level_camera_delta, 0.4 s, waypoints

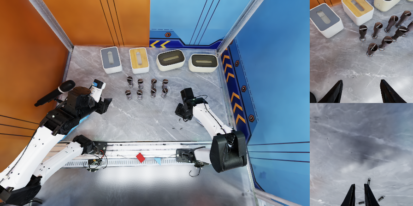R 205 806 213, -7 100 7, 90 9 -43, 16. L -219 634 248, 30 71 64, 91 -1 -42, 60. Camera 849, 5 94 33, 100 -5 0

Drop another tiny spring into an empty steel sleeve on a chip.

R504516476481511499501 L500500500499499500501
